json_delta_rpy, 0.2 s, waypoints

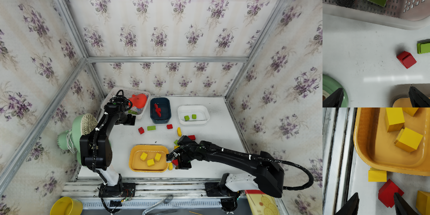R 125 -35 79, -5 49 -87, 99 10 -1, 48. L 369 287 141, 26 -1 -97, -5 -100 0, 89. Camera -123 64 889, 64 -1 -77, -1 -100 1

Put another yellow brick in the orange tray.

{"right": {"position": {"x": 0.7, "y": 1.8, "z": 0.6}, "rotation": {"roll": 0.4, "pitch": 0.0, "yaw": 0.0}}, "left": {"position": {"x": -0.2, "y": 0.0, "z": 0.1}, "rotation": {"roll": 0.1, "pitch": 0.1, "yaw": 0.0}}}
